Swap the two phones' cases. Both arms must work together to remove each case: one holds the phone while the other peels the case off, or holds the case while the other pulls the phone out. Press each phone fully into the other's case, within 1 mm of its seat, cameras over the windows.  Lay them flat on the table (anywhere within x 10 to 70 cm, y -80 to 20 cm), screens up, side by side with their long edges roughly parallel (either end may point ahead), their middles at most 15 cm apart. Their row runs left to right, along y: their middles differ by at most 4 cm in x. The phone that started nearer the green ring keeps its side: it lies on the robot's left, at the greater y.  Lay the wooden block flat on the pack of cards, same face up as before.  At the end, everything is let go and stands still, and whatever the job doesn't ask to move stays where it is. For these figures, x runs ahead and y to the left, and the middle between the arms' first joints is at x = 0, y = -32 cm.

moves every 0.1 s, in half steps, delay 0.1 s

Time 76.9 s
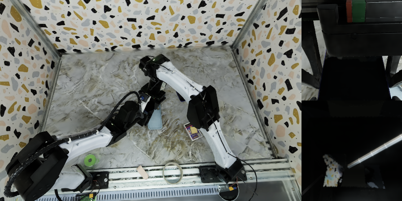C563 R495676336477592467581500442074 L492675332546560566581502441071

R503504500 L505470504
R503504500 L505470504
R504504502 L505470504
R503504500 L505472504504500495490
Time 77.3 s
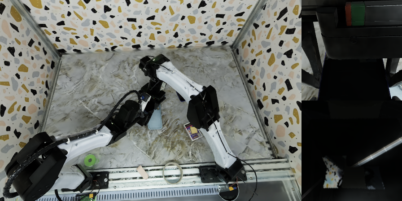C563 R494676335477591467581500442074 L492674332546561565581502441071

R504504502 L506474505505500494490
R505504504 L508476507505500494490
R504504505 L508480507505500494490
R502504503 L508486507504500495490
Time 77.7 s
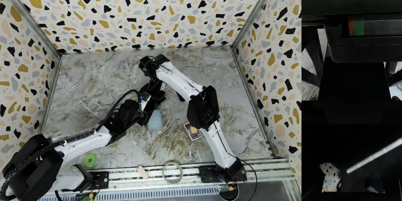C563 R495676335478592467581499442074 L492672332546560565581502441071

L505490504
L505492504
L505492504
L505492504
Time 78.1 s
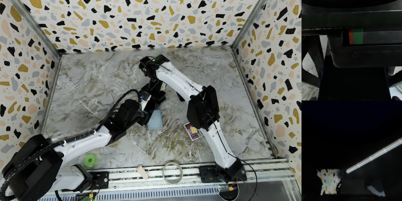C563 R495677335478592467581498442074 L492672332547560565581501441071

L505492504
L502496503
R497498502
R497498502
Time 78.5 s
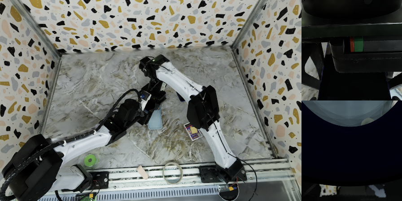C563 R495677335478592468581498442074 L492671332547559566581501441071

R497498502
R497498502 L492496486
R497498502 L483494470
R498498501 L465492446
R497498500 L449494431
L455506441
R497498500 L451520439493500508490
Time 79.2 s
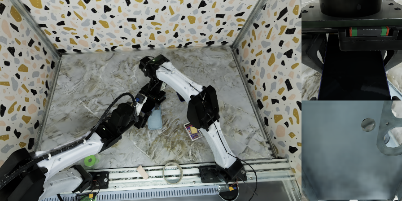C563 R495677335478592468581499442074 L488664325550553569581500441071

L443534432489498513490
L450536438489498513490
L446534433489498513490
L444538430487500512490
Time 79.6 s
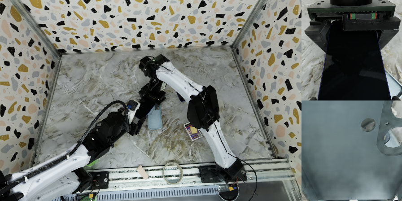C563 R495677335478592468581499442074 L482662318550551569581500441071

L450542438487500512490
L441544436486498515490
L433550435485498516490
L441554444483498517490
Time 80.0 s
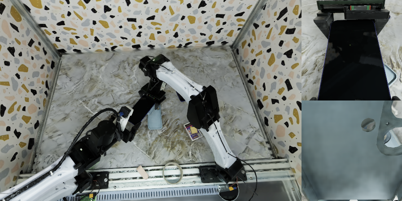C563 R495676336478592468581499442074 L476659309552549570581499441071

L426558463483496517490
L414568481481496519490
L395576485481496521490
L402574492483494517490
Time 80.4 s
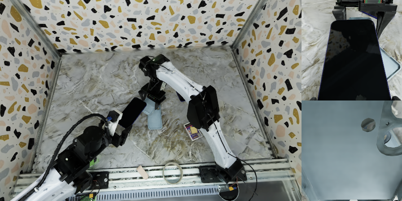C563 R495676336478592468581499442074 L463658308546548574585499448071

L422574498483494515490
L434580504483492510490
L439584515483488507490
L446576527488484504490
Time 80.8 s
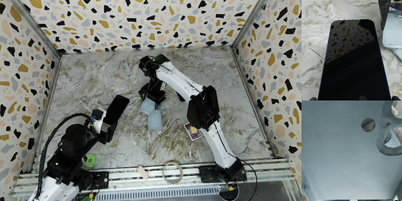C563 R495676336478592468581499442074 L448663312535550579591501459071

L459564535494484502490
R502502499499494498490 L471550531500478500490
R500502497502488499490 L477534527506470498490
R493508490505474496490 L485522516504474499490
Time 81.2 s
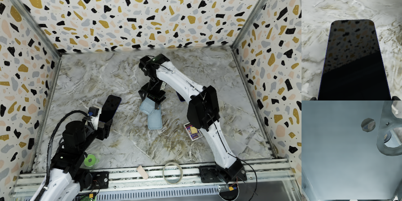C563 R494674336477592469582502443074 L442671318523551583596501472071

R489522481507462492490 L487516509502482499490
R468534464507452490490 L487518502497488500490
R455542449509446489490 L488526497493492500490
R446546440509448489490 L491532491491496501490
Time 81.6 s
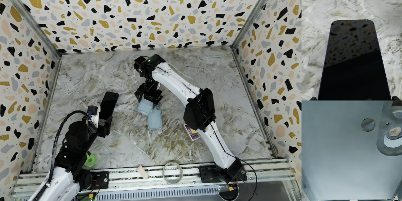C563 R488675332483594470592504460074 L441669320520548586597500477071

R449546441509452489490 L493534490490498503490
R462540458509462489490 L496532491491498501490
R470540470510466490490 L497522492494500502490
R478540477509468489490 L498514494
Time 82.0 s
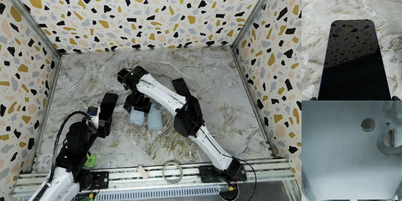C563 R477679322491595472598504482074 L441672319519550584597500478071

R485538479507470490490 L500504497
R493534488505476489490
R507536485502480486490
R511536487502480486490
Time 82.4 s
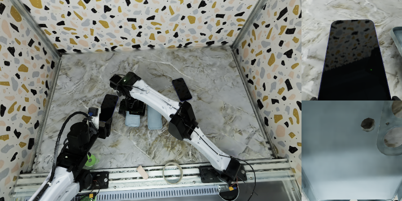C563 R473682321493597476600506494074 L441673319519551584597500478071

R515540487501482484490
R515540487501482484490
R515536489499488486490
R516540491498492487490
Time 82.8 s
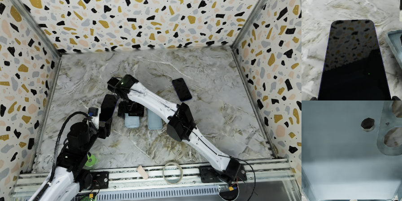C563 R472684320496597477600504501074 L441673319519551584597500478071

R516542495499494488490
R516544495499496488490
R510534500500496493490
R510528497500496493490
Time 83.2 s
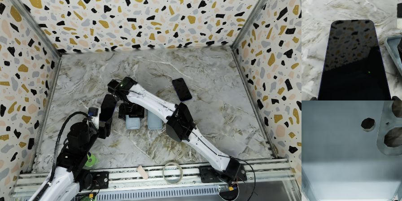C563 R473687319498597476600502502074 L441673319519551584597500478071

R510522497500496493490
R510522497500496493490
R510520497500496493490
R510520497500496493490
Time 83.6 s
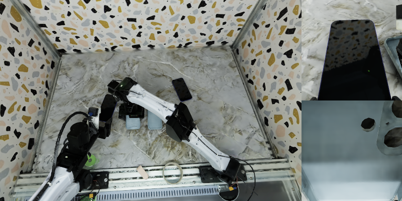C563 R473688319498597476600502502074 L441673319519551584597500478071

R510518497500498493490
R510516497500498493490
R510512497501498494490
R506508498
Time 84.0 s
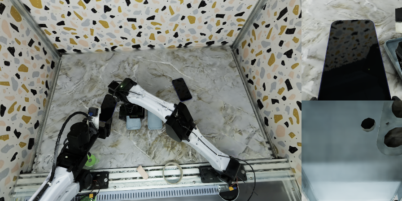C563 R474689319500597476600501503074 L441673319519551584597500477071

R506504498
R504500499
R504498499
R504496499
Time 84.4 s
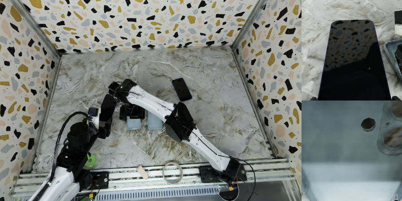C563 R474690319500597476600500503074 L441673319519551584597500477071

R504496499
R504496499
R503496498
R504496499
R504496499
R503496498
R502496499
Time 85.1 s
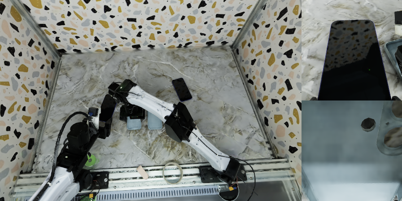C563 R474691319501597477600499504074 L441673319519551584597500477071

R502496499
R499496498
R497496500
R496496501
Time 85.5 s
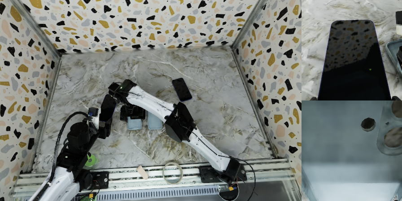C563 R475690319503597477600498504074 L441673319519551584597500477071

R496496501
R488496504
R486498505500502507490
R486498505500502507490
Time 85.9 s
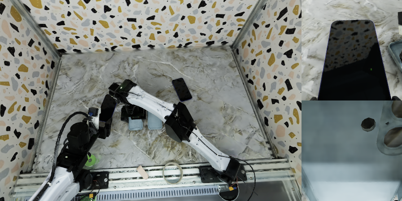C563 R476690318505597476600496504074 L441673319519551584597500477071

R486498505500502507519
R488498507502502506519
R488498507502502506517
R491498504
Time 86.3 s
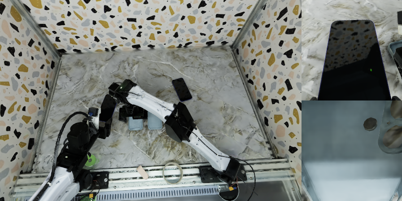C563 R475690319503597477600498504092 L441673319519551584597500477071

R494500502
hold
R500494500504500499500
R501486502510500500500
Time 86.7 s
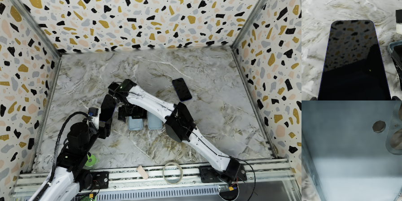C563 R474690319501597477600499504092 L441673319519551584597500477071

R501478502516500498500
R503466500522500499500
R500454503526500501500
R502450506527500503500
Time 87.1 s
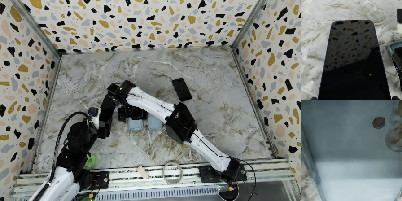C563 R474688318502598482600498504092 L441673319519551584597500477071

R503450510527500503500
R504452512527500500500
R526446518531498502500 L504500499500494500490
R548440522536496501500 L509500496502490499490
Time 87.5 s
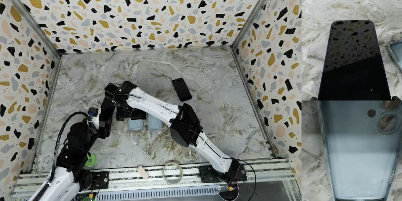C563 R474682318501600493600500505092 L440673319519551584598501478071

R564448527540496503500 L533504484502486499490
R557456538544492510500 L551506475503482498490
R555474544544492510500 L559506469503476498490
R535486544535494507500 L525502484505470496490
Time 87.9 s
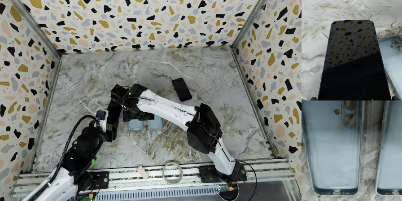C563 R486676317500600508600499507092 L453674313522551583596502473071

R541490549535494507500 L517498490506464495490
R552490551538492507500 L522482493511462495490
R576490546540490508500 L551476485514468492490
R555480544535492507500 L540468498515472489490
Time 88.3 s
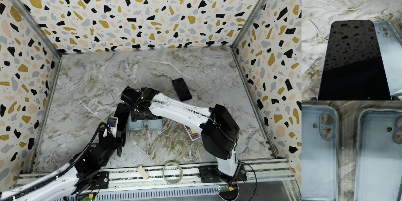C563 R496678320499598519600499510092 L461678308516554583598505479071

R548478549537492510500 L533472498515470489490
R551484549537492510500 L537474493515468489490
R576494546536492506500 L556480481512472493490
R556488543531494505500 L538484487511476495490
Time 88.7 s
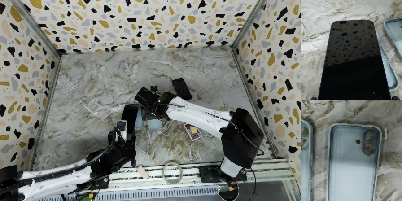C563 R506677324494595531599502513092 L472678304513552585599502484071

R549484546534494505500 L528488487510474497490
R553486545536492506500 L528492484511474502490
R575492542536492506500 L547496476512476506490
R558488539531494505500 L530494483511480505490
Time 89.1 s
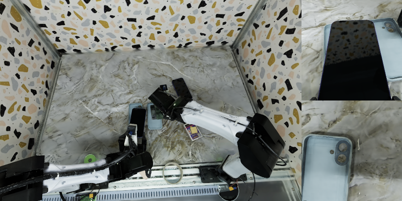C563 R517678327491591541599503515092 L483678299510552585599499489071

R553484545534492505500 L521494485514476505490
R554484547538490504500 L520496483516474508490
R572492541540490503500 L538500477517472513490
R553486535532492504500 L520496483515480511490
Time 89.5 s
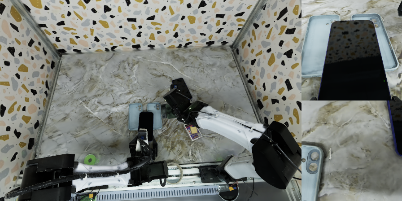C563 R528679331489585551598502518092 L493680295505552585600496497071

R547482540536490506500 L486496501517484513490
R549482543541488509500 L460498510517488517490
R560488538541488509500 L459504515519490519490
R558484539546488509500 L463504514517492520490
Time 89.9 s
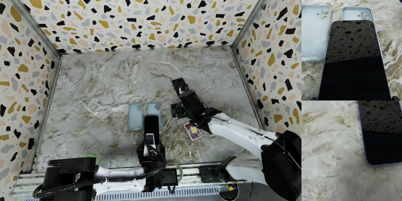C563 R541681334487577562598502519092 L496682292502552586600492502071

R540474540549484509500 L466498515517494520490
R530472538549482509500 L468492514517496520490
R514468532540486508500 L468492514517496520490
R505466531542486507500 L468492514515496521490
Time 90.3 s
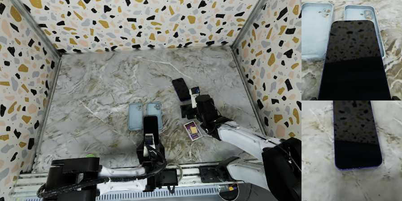C563 R548682337482567572597501523092 L496682292502551586600492503071

R504470526542488507500 L468492514515496521490
R510480520539490506500 L471492511514498519490
R511486519534492505500 L475492510512498516490
R503484518528492504500 L483492507508500511490
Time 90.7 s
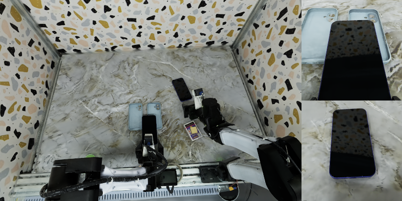C563 R550683338478559578596500527092 L494682293498547588600498503071

R497484517522494503500 L489496505505500506490
R495490511517496503500 L494498502
R499498506514498502500
R501498502511498502500
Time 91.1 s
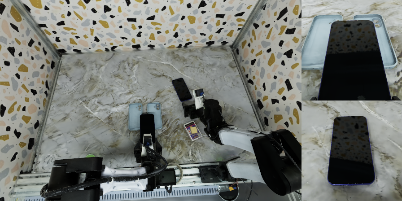C563 R550683340476555580596500529092 L492681294497545589600501504071

R501494502510498500500
R502488503510498500500
R502490503510500500500
R504492502508500501500
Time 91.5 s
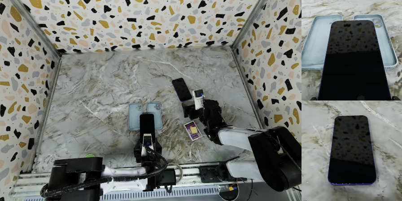C563 R549684340475554580596500530092 L492681294497545589600501504071

R504492502508500501500
R503494500506500501500
R501496502
hold
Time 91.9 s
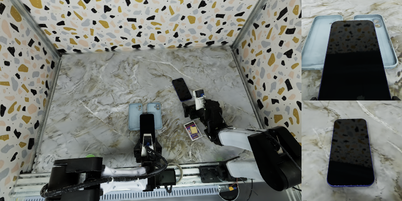C563 R550683340475551582596500529092 L492681294497545589600501503071

hold
hold
hold
hold
